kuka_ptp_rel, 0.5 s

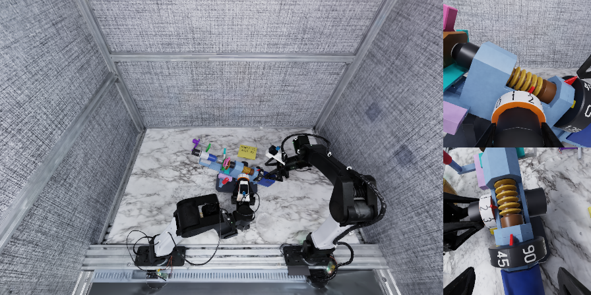R joints 2 98 70 -53 -54 -64, 324 -157 152, 8 81 -59, 96 -23 -18, 79. L joints -72 123 46 77 -68 -3, 272 -44 120, 100 -9 2, -9 -99 6, 43. Camera -132 55 878, 63 0 -78, 0 -100 0

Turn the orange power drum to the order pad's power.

R: PTP_REL {A1 0.91, A2 -1.02, A3 -4.96, A4 6.88, A5 -0.17, A6 -3.03}
R: GRIP(85.8)
L: PTP_REL {A1 0.00, A2 0.00, A3 0.00, A4 0.00, A5 0.00, A6 0.07}
L: GRIP(27.6)
